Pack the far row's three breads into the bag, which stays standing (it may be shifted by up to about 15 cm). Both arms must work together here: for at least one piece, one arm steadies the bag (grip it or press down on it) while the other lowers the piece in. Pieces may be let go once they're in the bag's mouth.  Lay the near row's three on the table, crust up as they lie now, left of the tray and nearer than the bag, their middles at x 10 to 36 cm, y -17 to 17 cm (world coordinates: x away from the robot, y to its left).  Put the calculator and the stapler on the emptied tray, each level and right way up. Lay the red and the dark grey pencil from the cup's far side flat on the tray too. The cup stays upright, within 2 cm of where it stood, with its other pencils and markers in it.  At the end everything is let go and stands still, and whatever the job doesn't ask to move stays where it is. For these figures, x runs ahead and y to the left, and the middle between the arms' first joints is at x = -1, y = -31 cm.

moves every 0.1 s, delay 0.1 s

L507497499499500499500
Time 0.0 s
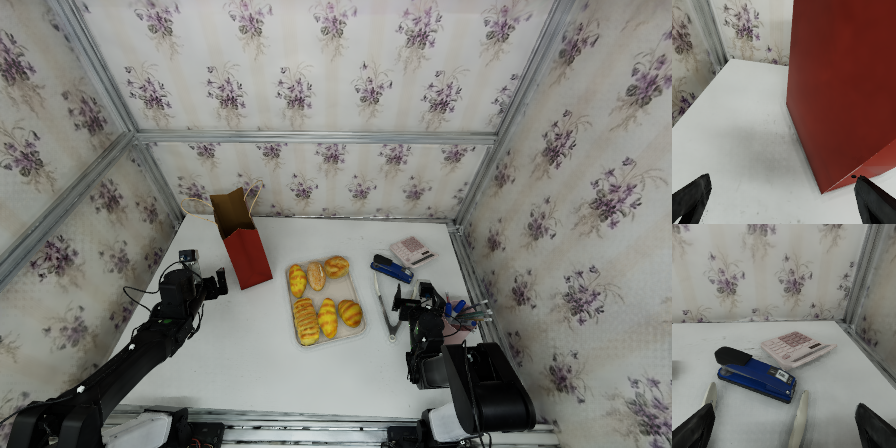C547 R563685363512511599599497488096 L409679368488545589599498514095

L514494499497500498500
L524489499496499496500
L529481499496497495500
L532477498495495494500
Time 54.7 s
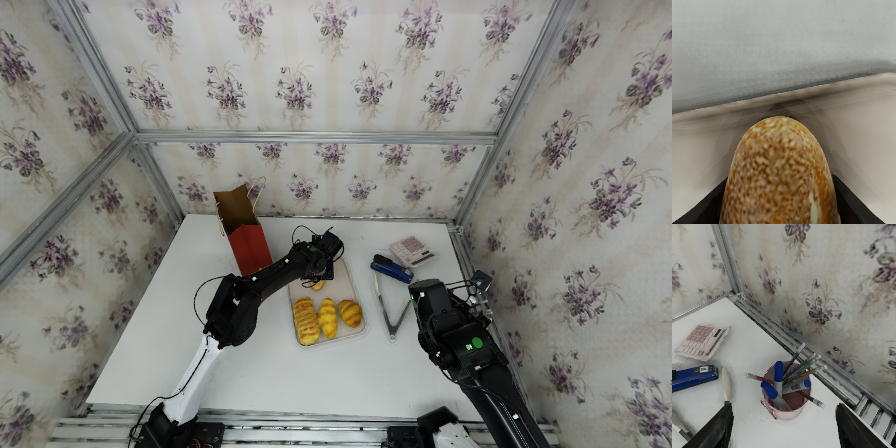C547 R579649330564546562570499428070 L489714391498590543600501504057

L497442497503499501490
L492433494507496502490
L488426493511494502495
L484419489516491503495
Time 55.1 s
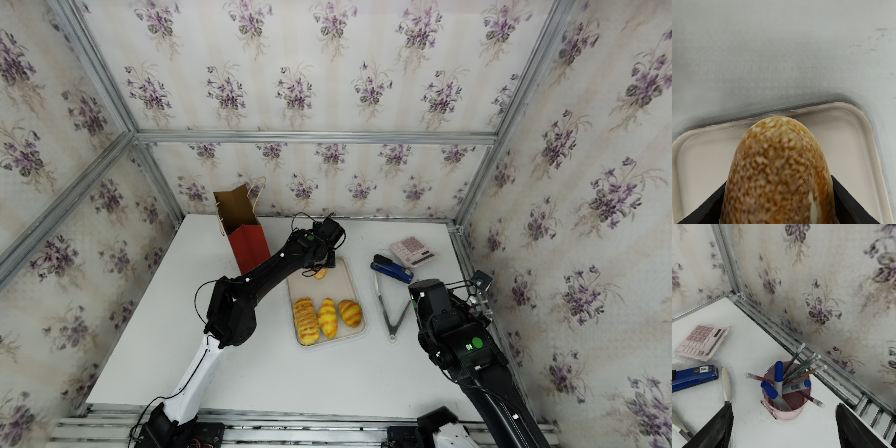C547 R579649330564546562570499428070 L490701393499588547600499504055

L487429491515492501495
L487419490519490500505
L484421481518489502500
L479421473517487504500
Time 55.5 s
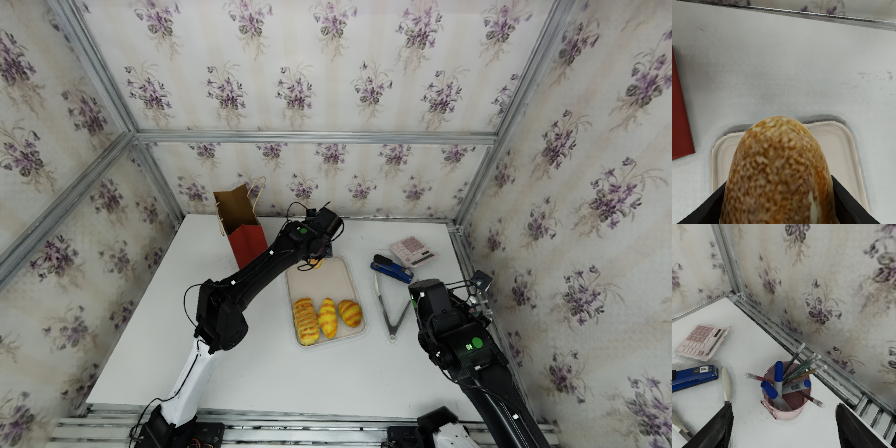C547 R579649330564546562570499428070 L486682393495581558599498510055

L471420467516487506500
L473438474512489504500
L466438474512488505500
L455442477512488506500
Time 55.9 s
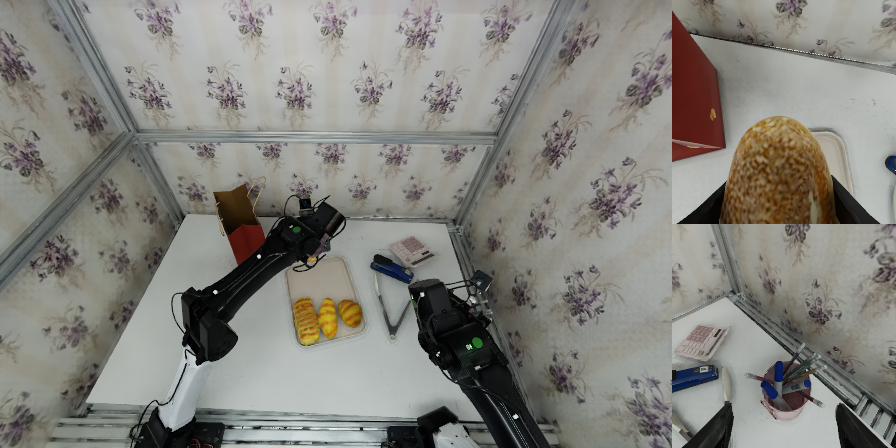C547 R579649330564546562570499428070 L482662386488572568598499519055

L443439478512486507500
L454449482510489505500
L453453488510490504500
L453463491509491504500
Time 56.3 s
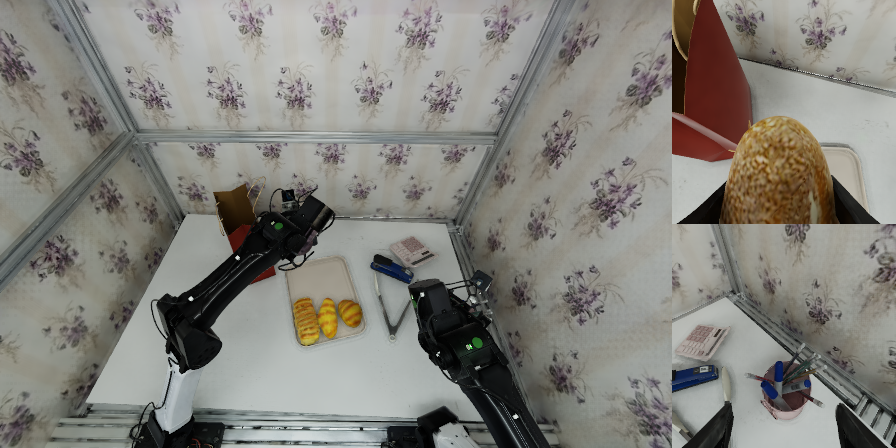C547 R579649330564546562570499428070 L472651383480566572596501526055

L450466492508491505500
L461467493508493504500
L464465495509495502500
L468470495508496502500
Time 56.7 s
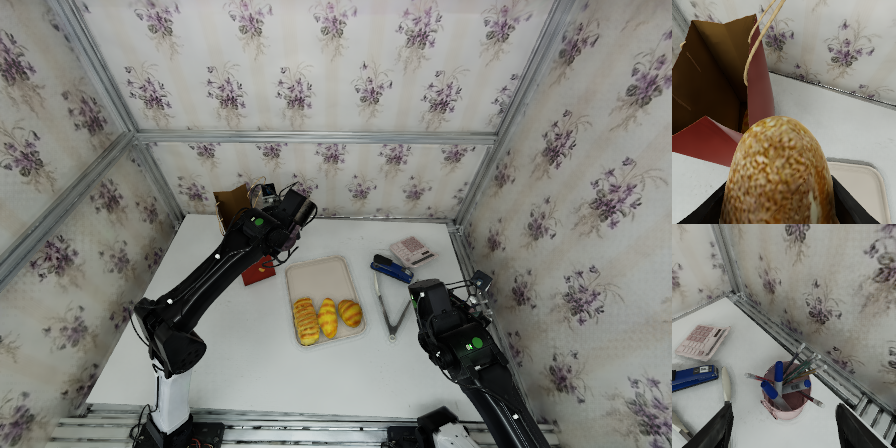C547 R579649330564546562570499428070 L460646383472563573594503533055

L467473495507497502500
L470473496507497501500
L476475495506498501500
L481478495506499501500
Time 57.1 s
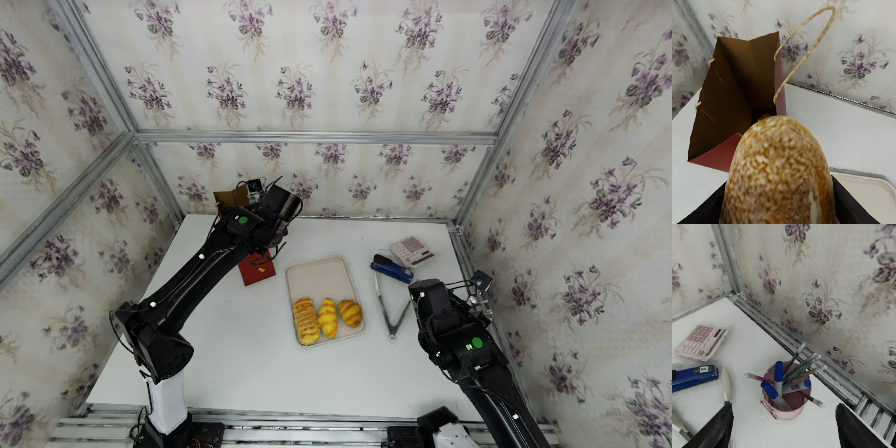C547 R579649330564546562570499428070 L451642384469560574593504536055

L484481494505499501500
L485483494504499500500
L485482495505499499500
L485482494505499499500
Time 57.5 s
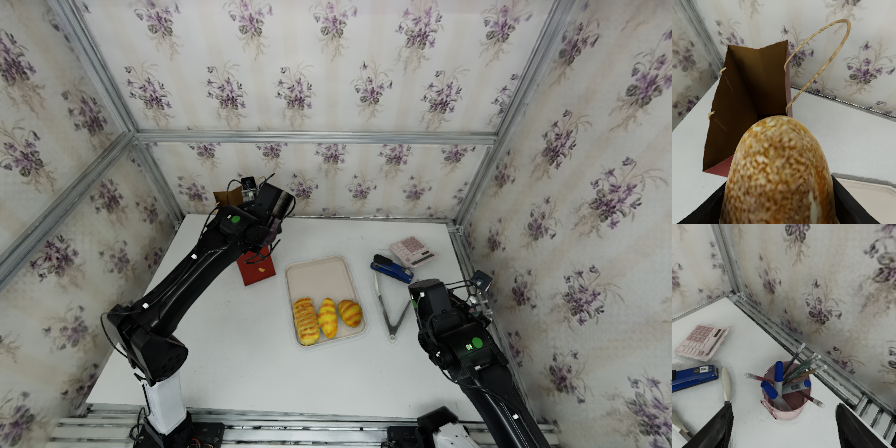C547 R579649330564546562570499428070 L448641385468559574593505536055

L485482494504500499500
L489482494504500499500
L492483493504500498500
L495485493504500498500
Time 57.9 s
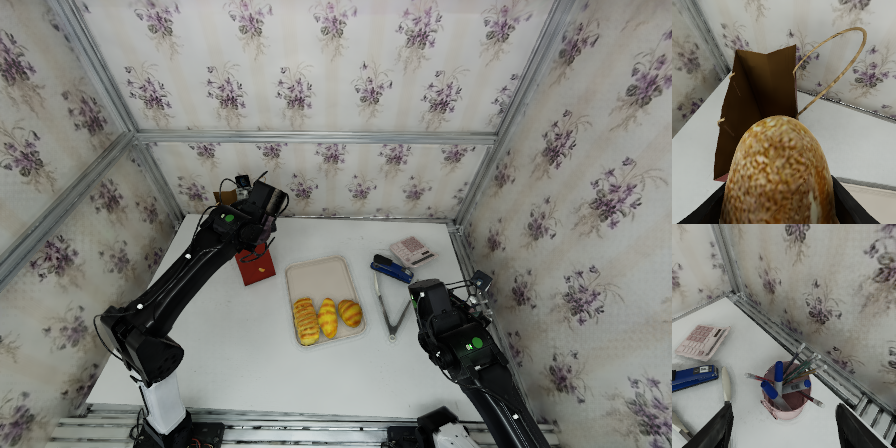C547 R579649330564546562570499428070 L445641385467559574593505537055

L496485492504500498500
L495485492504500499500
L495485492504500499500
L496485493504500499500
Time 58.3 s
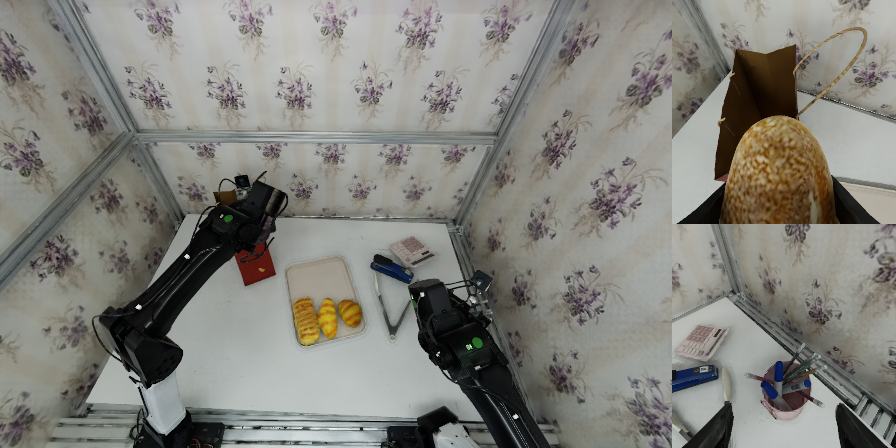C547 R579649330564546562570499428070 L445640385468559574593505536055

L497489496503500499500
L499497499
L500503501
L500505502
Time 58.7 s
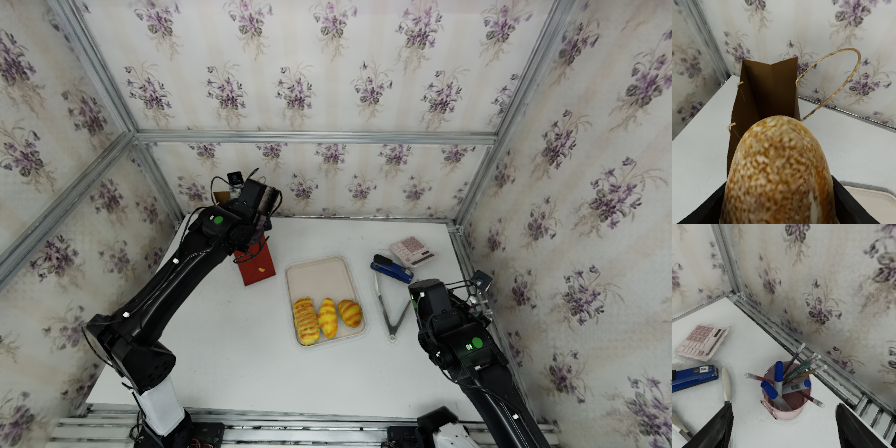C547 R579649330564546562570499428070 L444636383469557576593502536055

L500503501
L500503501
L500503501
L500503501
L500502501
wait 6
L500502501
L501501501
L501502501
hold
hold
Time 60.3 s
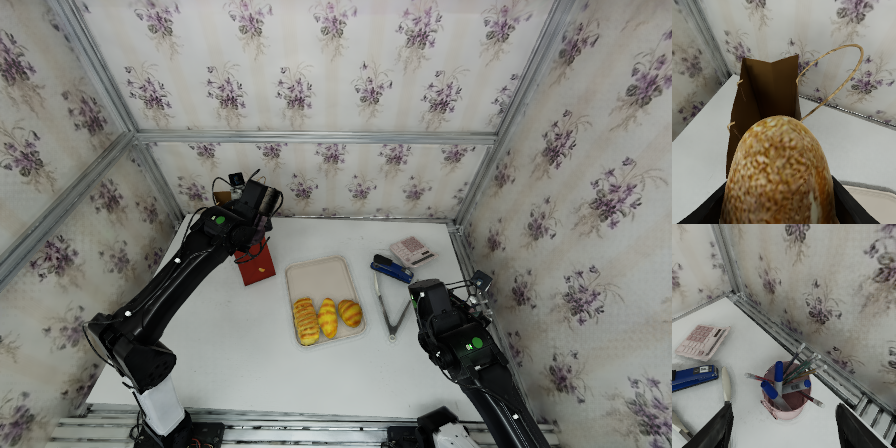C547 R579649330564546562570499428070 L444637383469557576593503536055

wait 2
L493500507
L487500515
L478502525499501499500
L475503532498502498500
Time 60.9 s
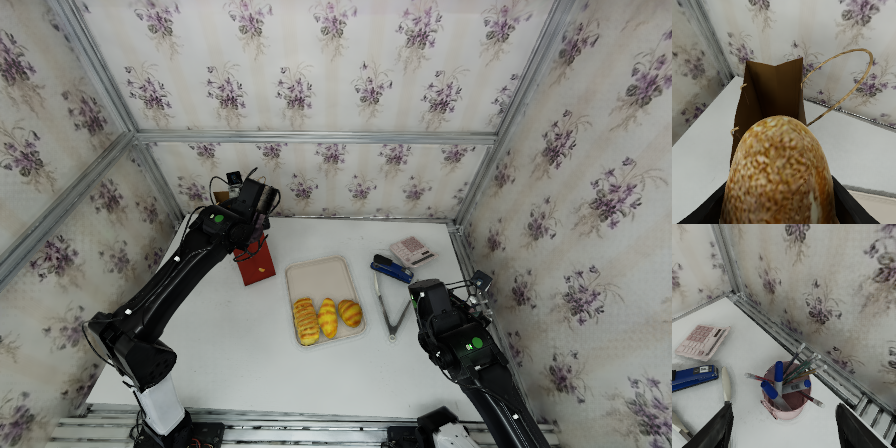C547 R579649330564546562570499428070 L439638387466557575592504539055

L485500526498504497500
L488497527499505497500
L489496529500506497500
L493496523500506497500
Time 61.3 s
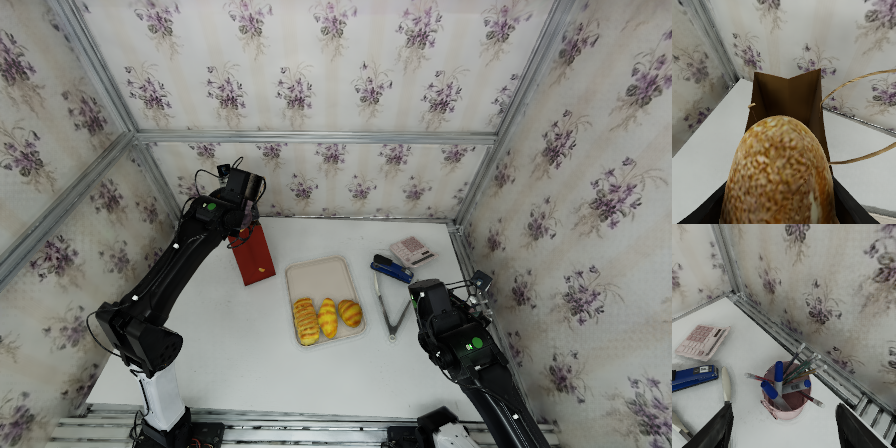C547 R579649330564546562570499428070 L432639396466559574592504539055

L491499524500505498500
L494499525500505498500
L496504527501505497500
L494512525500504498500
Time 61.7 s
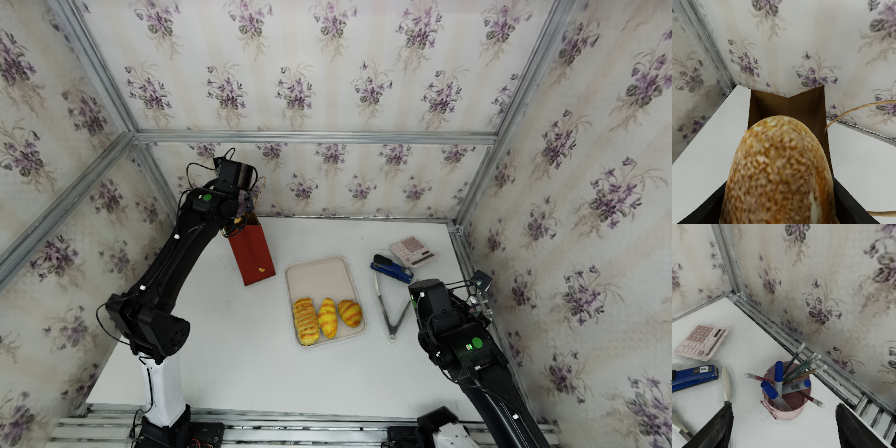C547 R579649330564546562570499428070 L427640405467559574592503538055

L497521517500504498500
L501524514501504498500
L503524511501504498500
L503511509504504497500
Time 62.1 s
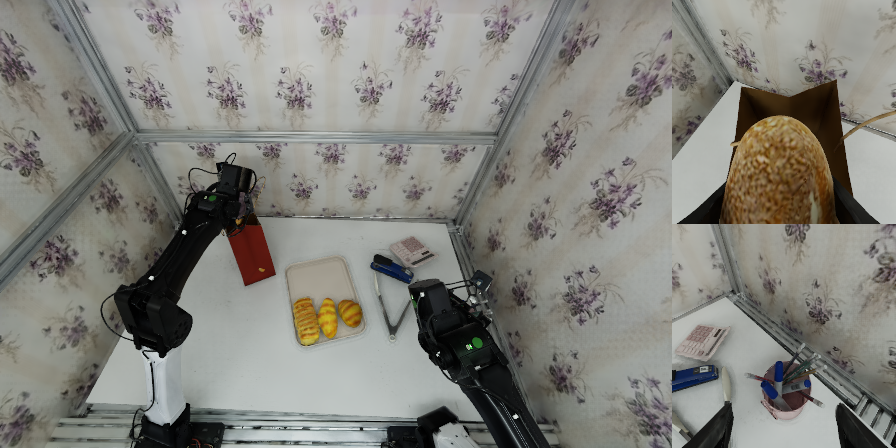C547 R579649330564546562570499428070 L425651408467563571592507537055

L502497508507503496500
L501493506507502496500
L501488502507502496517
L501489500505502496517
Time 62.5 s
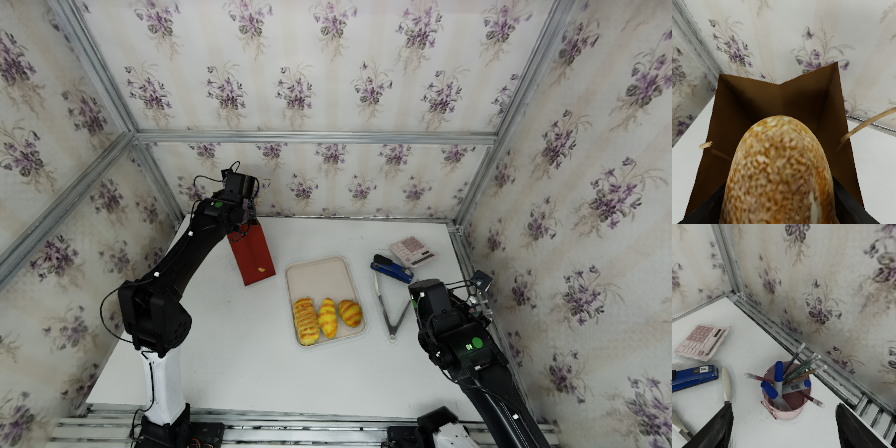C547 R579649330564546562570499428070 L426655411468561572593506536057

L501491499503502496514
L500492499502502497513
L500492498502501497512
L500492498502501497512
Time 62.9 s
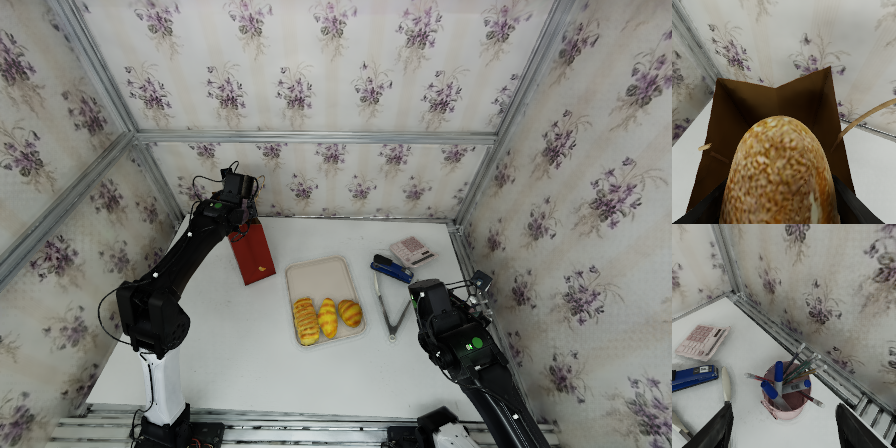C547 R579649330564546562570499428070 L426655412469560574593504536061

L504487490500501498508
L510480484
L516469470
L521458458
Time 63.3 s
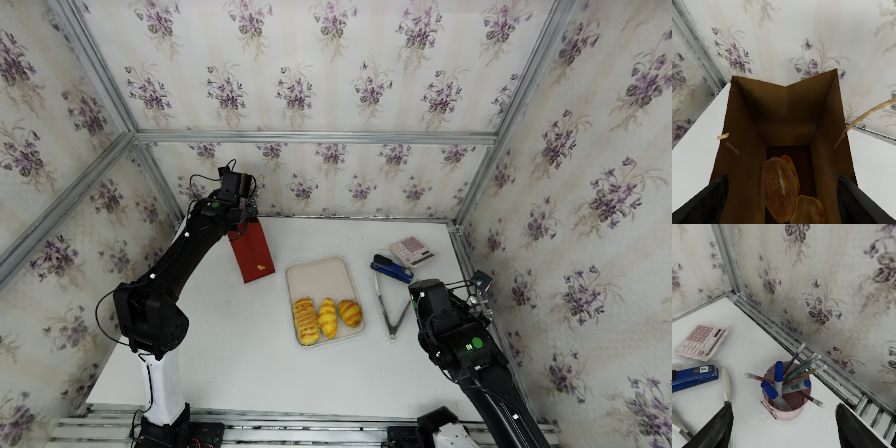C547 R579649330564546562570499428070 L425652410469561573593504536071

L523456450
L521458448503500499500
L516466450502498499500
L508482464
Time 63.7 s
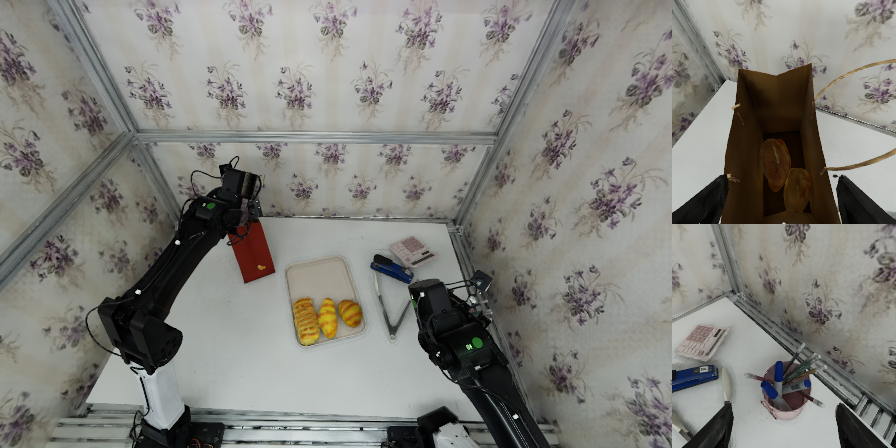C547 R579649330564546562570499428070 L433641398473560575594502533071

L510494467498497500500
L515500465497497499500
L521499458497498498500
L528499460497498494500
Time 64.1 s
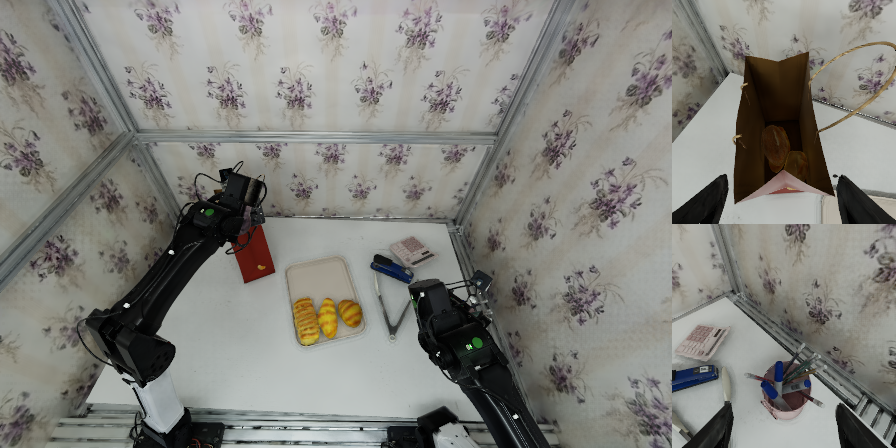C547 R579649330564546562570499428070 L438640389472561574594501534071

L530503464496497490500
L530511470494496488500
L532516477493496487500
L535522483491497485500
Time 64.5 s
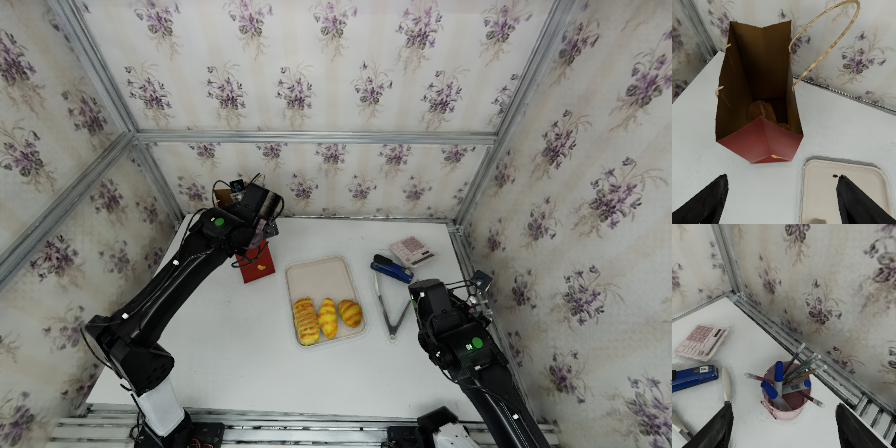C547 R579649330564546562570499428070 L448641379478566572594495534071

L538529488490497485500
L539534488488497485500
L540534487488497485500
L540531486488497484500
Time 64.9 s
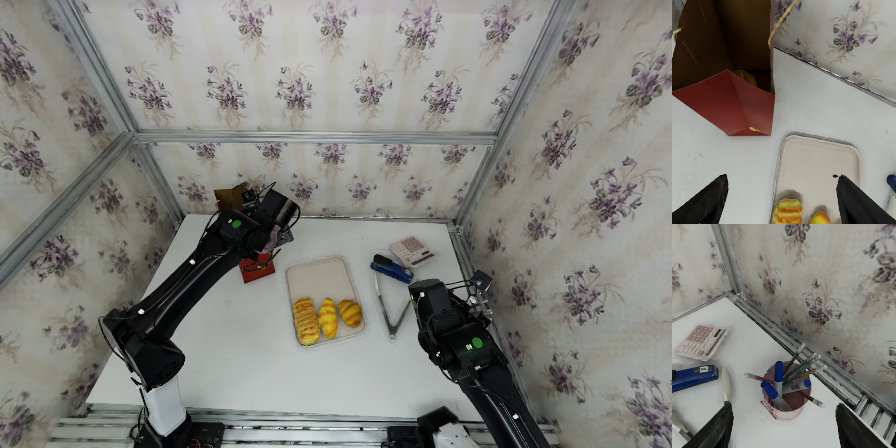C547 R579649330564546562570499428070 L460650375487575564591484538071

L540530484488497484517
L541530483488496484517
L541531482488496485509
L530522486490496489500
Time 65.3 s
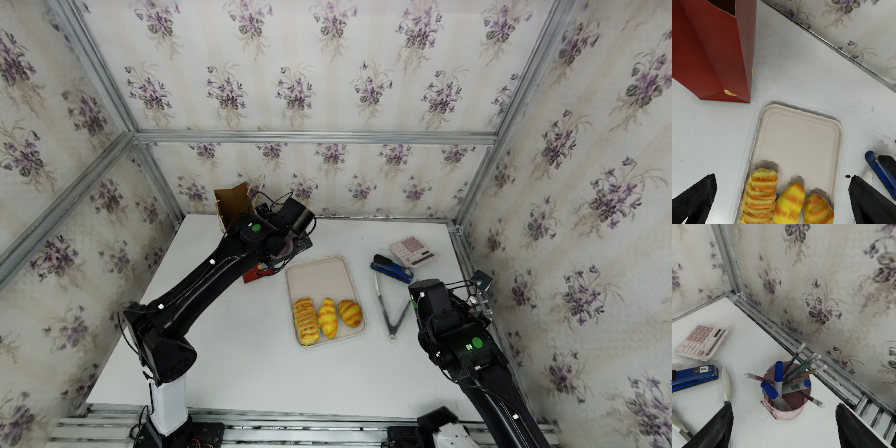C547 R579649330564546562570499428070 L472658371497583556587474543087

L529522485490496490500
L531523484489495490500
L536528481488495488500
L528523484490496492500
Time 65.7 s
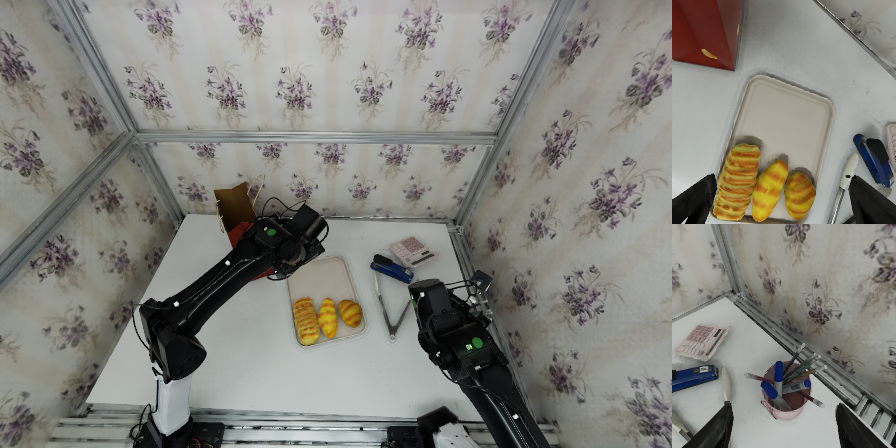C547 R579649330564546562570499428070 L480664368503587549582469549087

L529524483489496492500
L531526483488494491500
L536529482486493490500
L539532479484493491500
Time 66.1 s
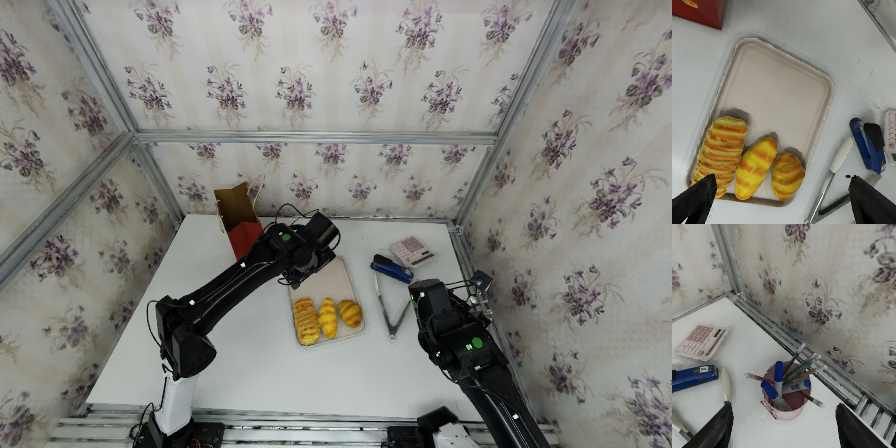C547 R579649330564546562570499428070 L489671364509590542576467556087

L540531477483493491500
L537530477483492492500
L534531476482491493500
L533533476482491493500
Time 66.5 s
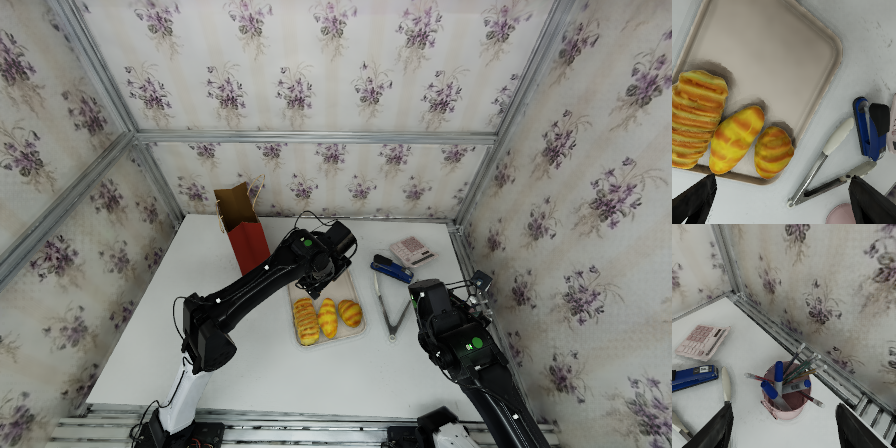C547 R579649330564546562570499428070 L502679360516594531569467565087

L530533476482492495500
L525533478484493497500
L520530481486494498500
L514528483487496499500
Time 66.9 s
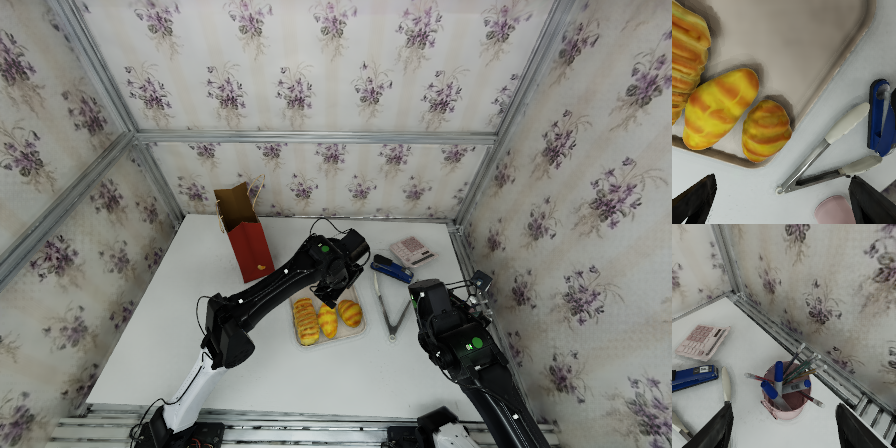C547 R579649330564546562570499428070 L510687356519596521563471572087

L511524485489497500500
L509518487492498501500
L506516488493499502500
L504516489494499502500
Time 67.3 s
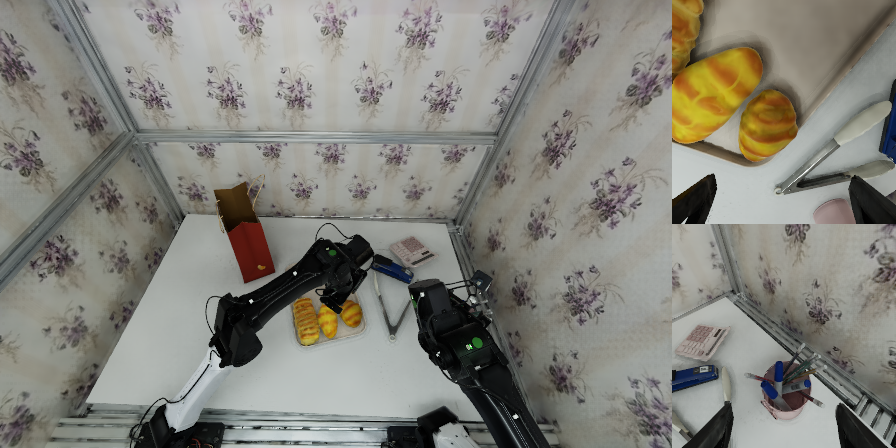C547 R579649330564546562570499428070 L513693355521597515560475576087

L502517489494500503500
L501518490494500503500
L501521491494500504500
L501522491495500504500
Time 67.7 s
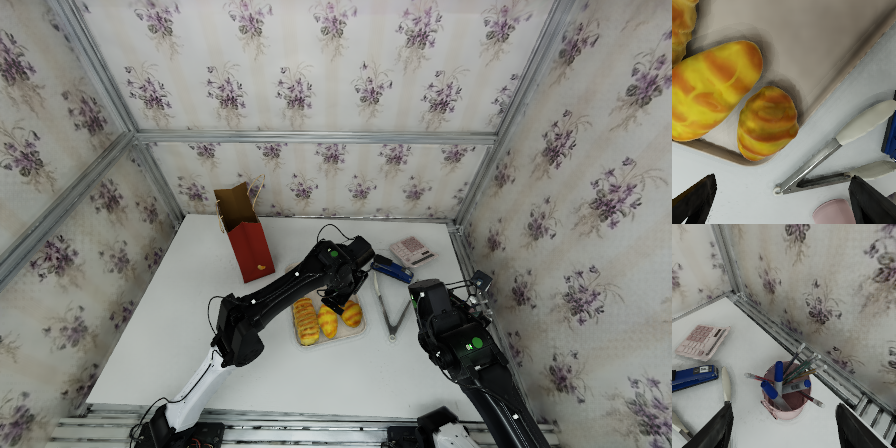C547 R579649330564546562570499428070 L514694355521597514559476577087

L501521491495500504500
L501515491496500503500
L501512491496500503500
L501512490496500503500
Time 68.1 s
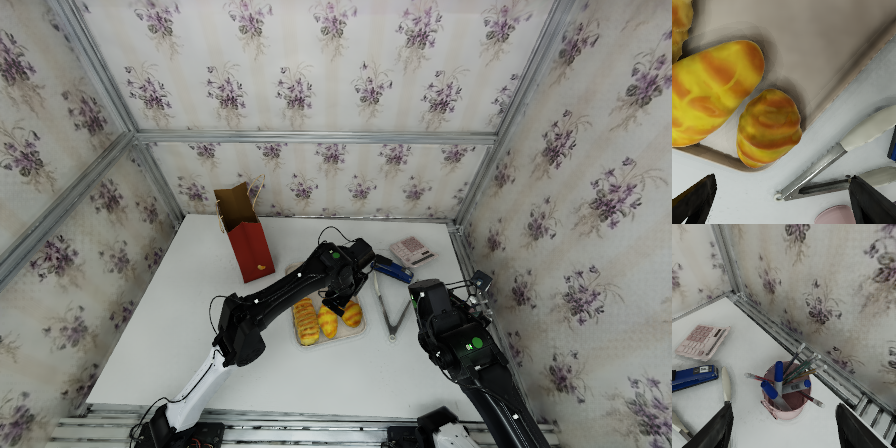C547 R579649330564546562570499428070 L514696355520597514559477577087

L500512490496501503500
L500512490496501503500
L499511491496501503500
L499509493496500503500
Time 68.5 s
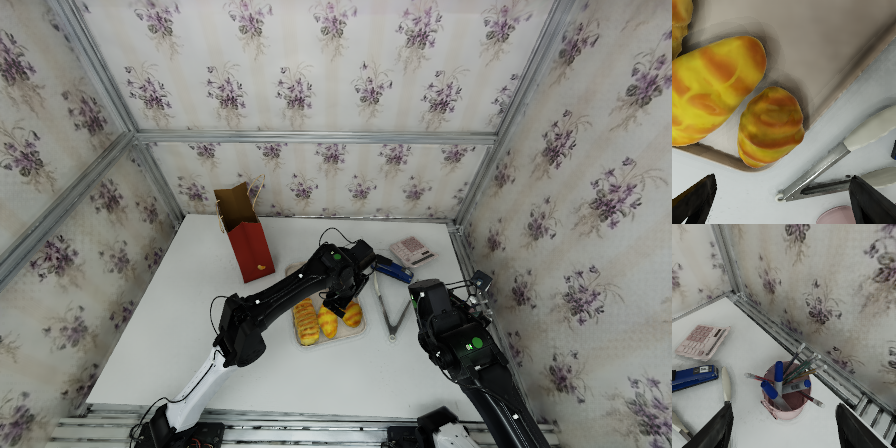C547 R579649330564546562570499428070 L514698354520597513560478577087

L498505496497500502500
L498500498
L499495500
L500493501
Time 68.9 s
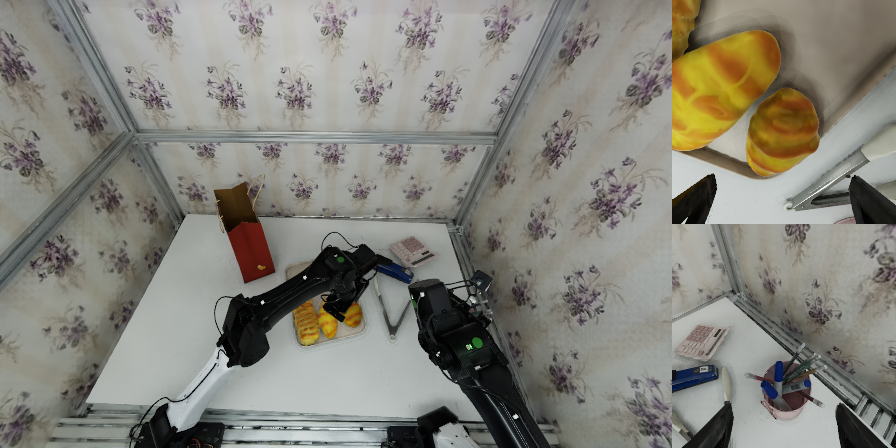C547 R579649330564546562570499428070 L514701352516598509560483578087

L500493501
L501493501
L501493501
L501494501
L501494501
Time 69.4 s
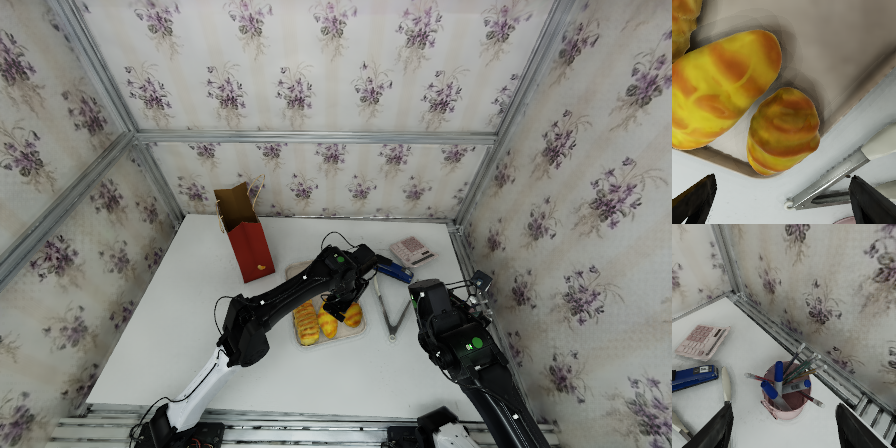C547 R579649330564546562570499428070 L514701352516598509560483578087

L500495501
L500495501
L500496500
L500496500
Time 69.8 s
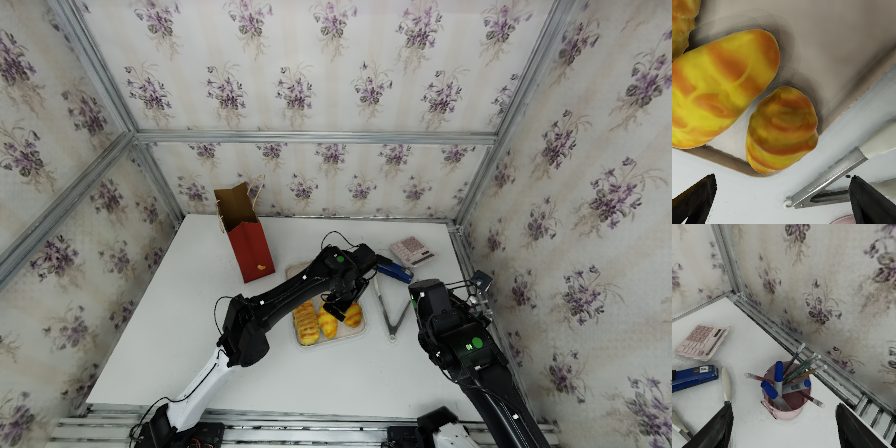C547 R579649330564546562570499428070 L514701352517598509560483578087

L500497500
L500497500
L500497500
hold
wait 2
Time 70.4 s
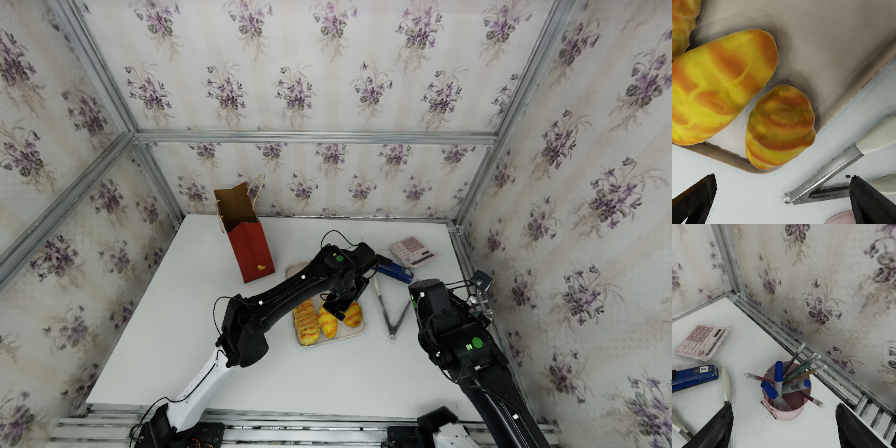C547 R579649330564546562570499428070 L514699352518598510560482578087

L500502500
L502513501500502501495
L504523502499503503495
L506531503499504503500
L507536505499504504500
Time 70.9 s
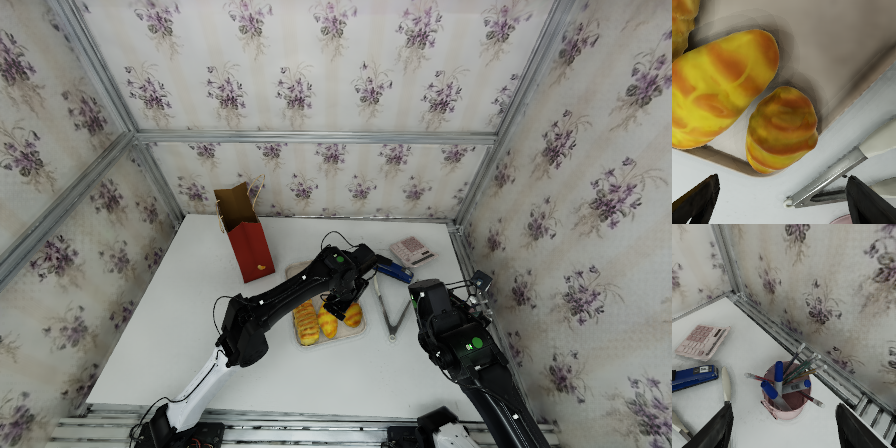C547 R579649330564546562570499428070 L514700352517598509561482577083

L507546505498504505500
L506551504497503506500
L504546504497502506500
L504538504498502504500
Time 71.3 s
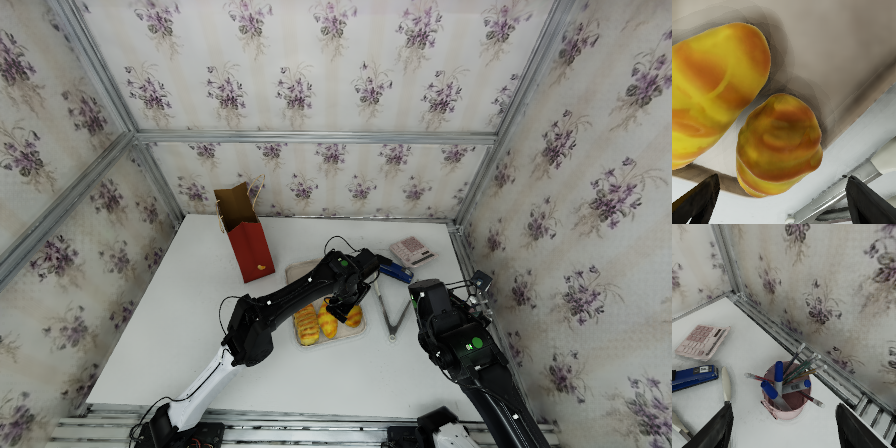C547 R579649330564546562570499428070 L516708353515599508563484576083

L503528504499501503500
L501523502499501503500
L500522501498501503495
L500522501498501503495
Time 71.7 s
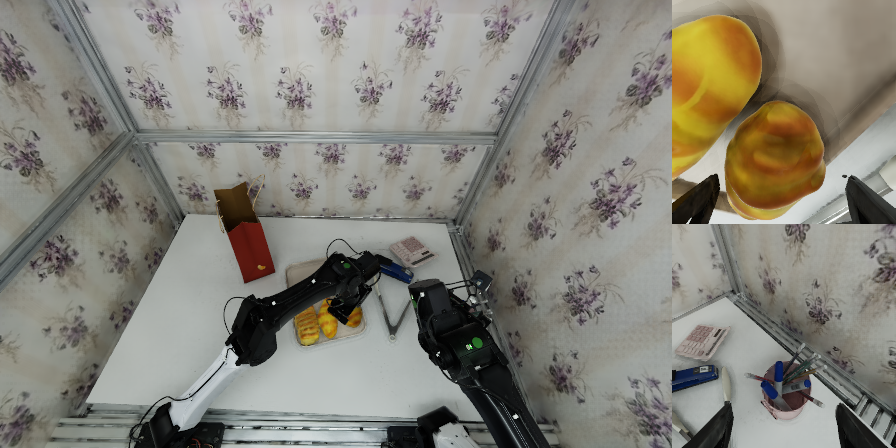C547 R579649330564546562570499428070 L517711354515599507564485576081

L500522501498501503490
L499522500498501504490
L499520499498501503490
L499513500499500502490
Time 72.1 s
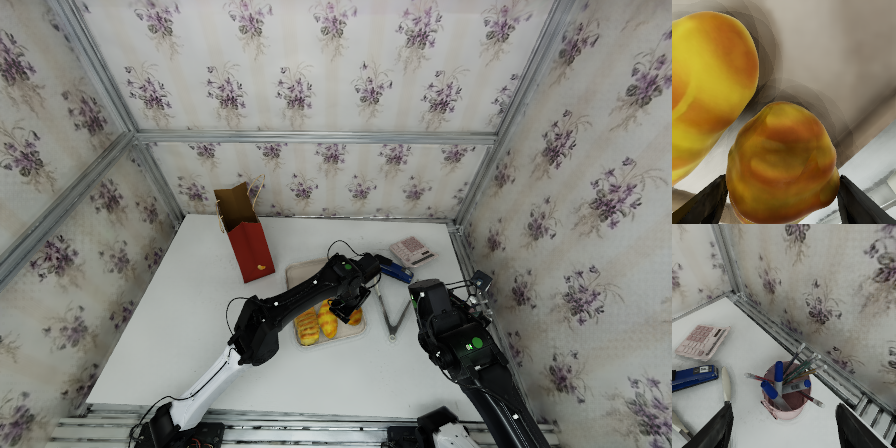C547 R579649330564546562570499428070 L517714354514599506564486575070

L497492499501500500490
L495478497502500499490
L490465494503500498490
L484453492503501497495
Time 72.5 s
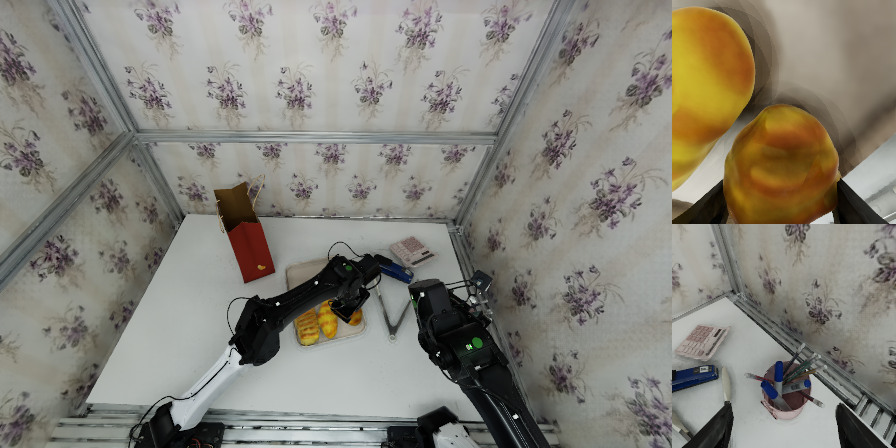C547 R579649330564546562570499428070 L516715353514599506565486575062

L479448491504501496495
L477447493505502495495
L474455493505502495505
L471464495505502495500
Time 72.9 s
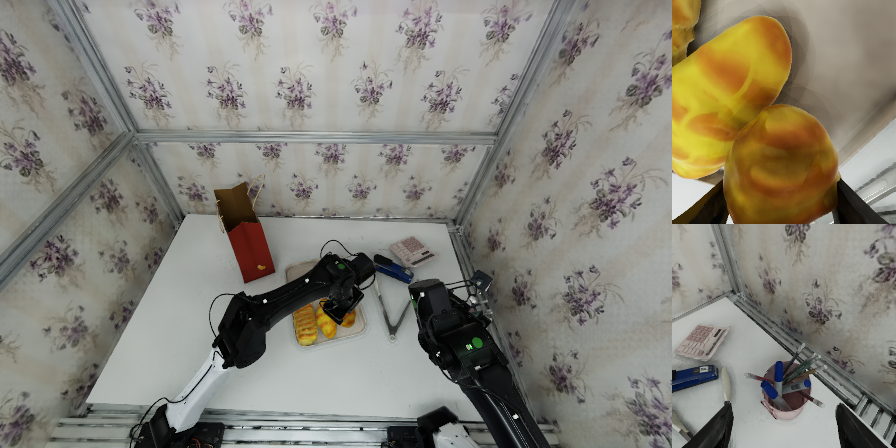C547 R579649330564546562570499428070 L509706348513599506567487573062

L466473496504502495500
L465477496504503495500
L464477495504504495500
L464476494504505494500
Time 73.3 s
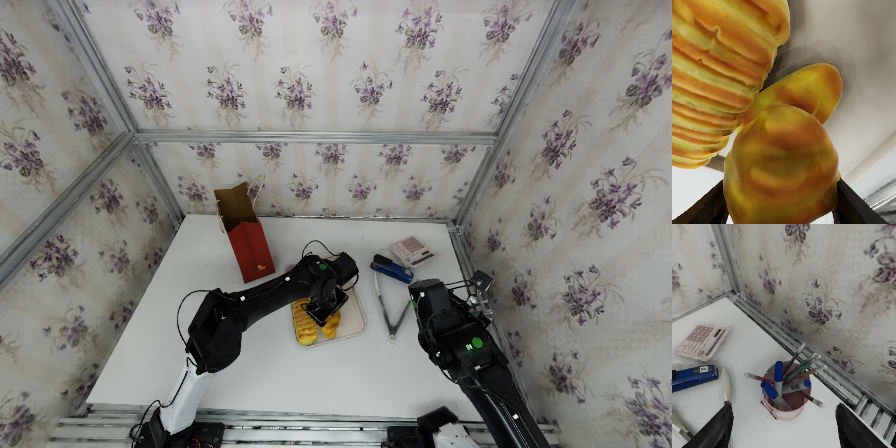C547 R579649330564546562570499428070 L496705345511599505569489572062

L475477497504504494500
L474478496504504494500
L471481495504504495500
L469483492503504496500
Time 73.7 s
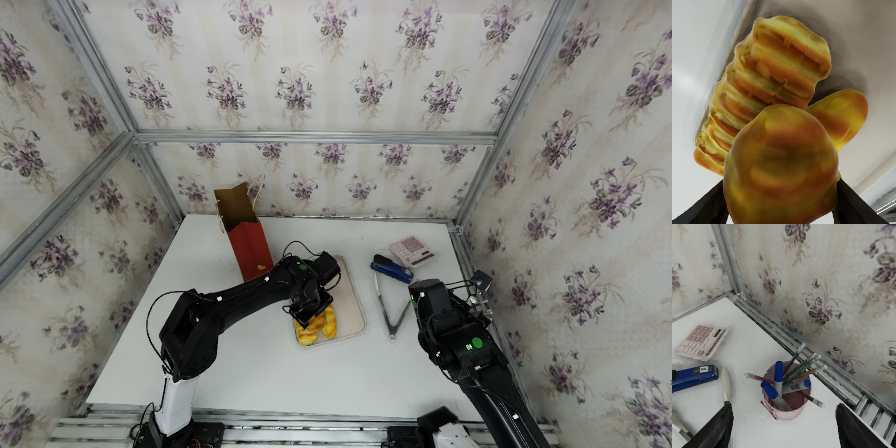C547 R579649330564546562570499428070 L488703343513599504571488569062

L466481492503503496500
L465481492504504496500
L462483490503504496500
L460484490503505497500
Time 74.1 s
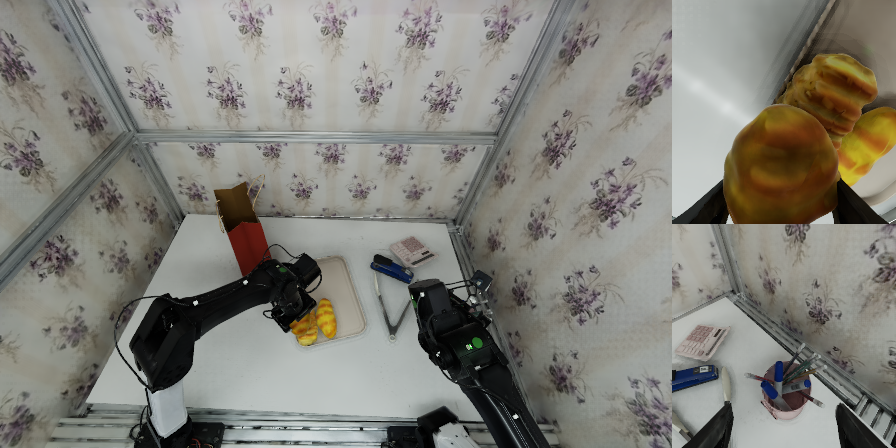C547 R579649330564546562570499428070 L476702340512599503573489567062

L460485490503505497500
L459486488503506497500
L458487487503506497500
L458487487503506497500
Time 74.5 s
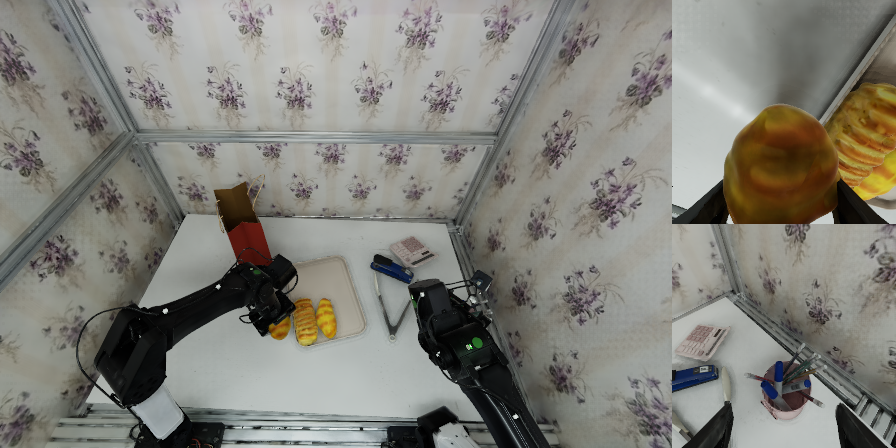C547 R579649330564546562570499428070 L462701337513599502575489565062

L460488487503506498500
L460493486502506498500
L459498484501507499500
L469499486501506499500
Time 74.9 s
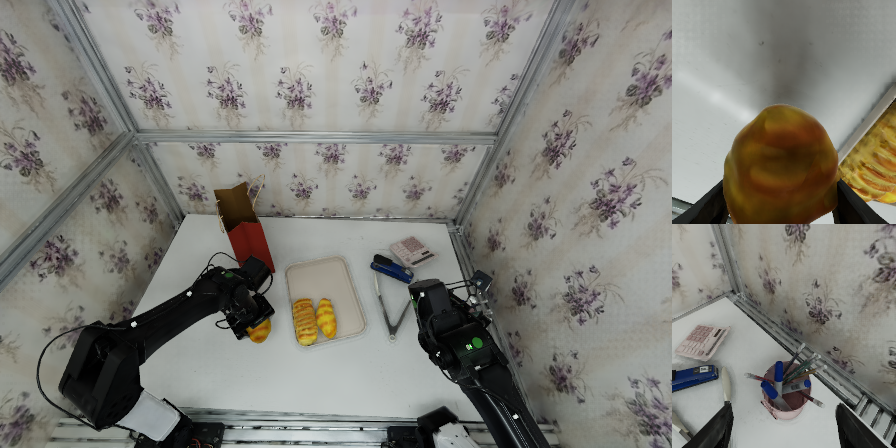C547 R579649330564546562570499428070 L446701333513599502578489562062

L475507488502505498500
L480512491502505498500
L484511493502503498500
L490510499504502498500
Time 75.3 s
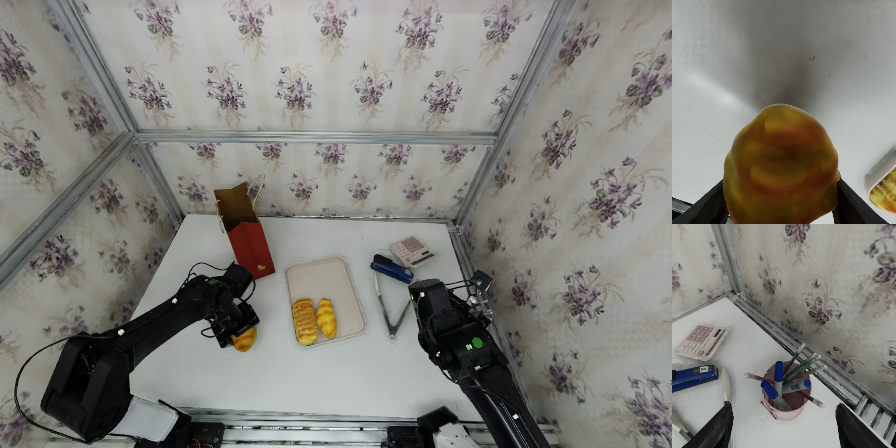C547 R579649330564546562570499428070 L439706330512599499580491560062

L495508502506502497500
L496509502505501497500
L496507503505500497500
L498504504505500497500
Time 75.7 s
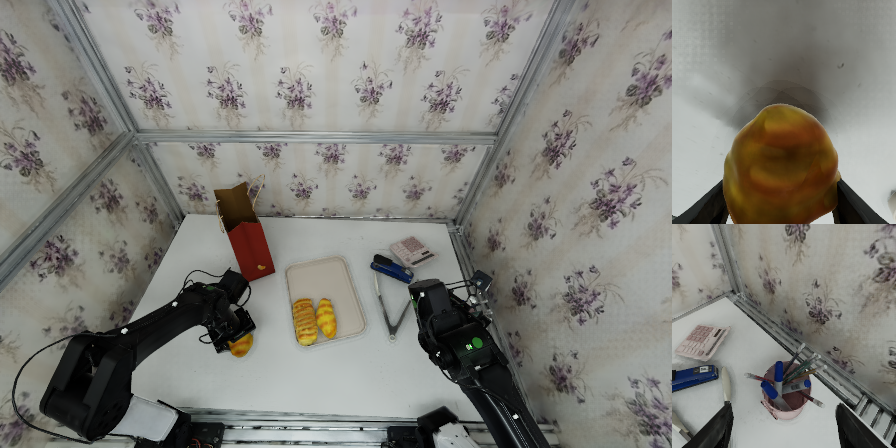C547 R579649330564546562570499428070 L436711329512599499581491558062

L499503503504500497500
L499503502504500498500
L499504502503499498500
L498506501503499498500
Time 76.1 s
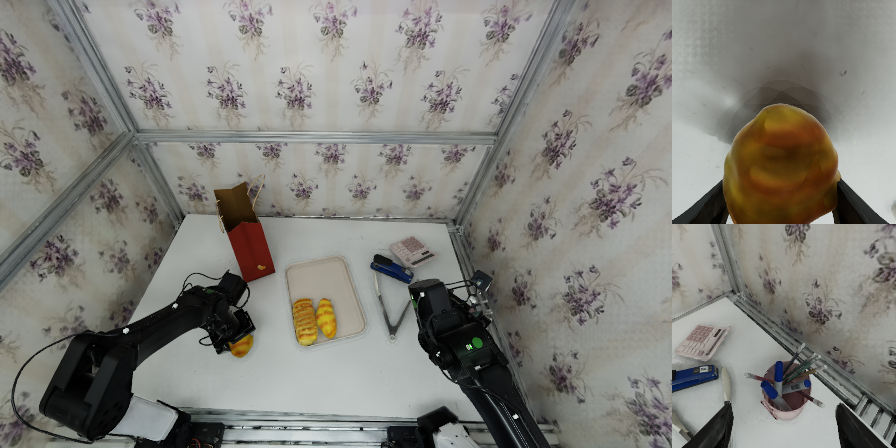C547 R579649330564546562570499428070 L436713329513599500581489557062

L498505501502499498500
L498503501
hold
hold
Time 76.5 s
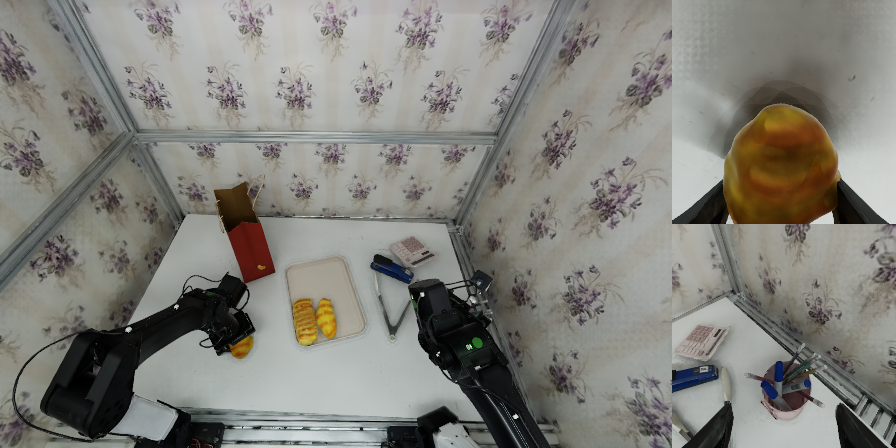C547 R579649330564546562570499428070 L435715329513599501581489557062

hold
L499498499
L500498499
L500497500
